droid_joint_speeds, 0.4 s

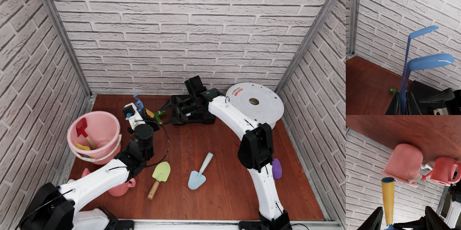R joints 31 132 126 -46 -53 107, 410 96 214, -10 87 -48, -87 -31 -38, 56. L joints -37 70 40 26 -46 -26, 365 181 292, 99 16 -6, 17 -90 39, 9. Camera -124 69 885, 63 -1 -78, 0 -100 2

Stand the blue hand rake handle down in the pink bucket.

[-0.01, -0.29, -0.36, -0.18, 0.35, -1.34, 0.38, 1.46, -0.31, 0.65, -1.25, 1.76, 0.60, 1.00]
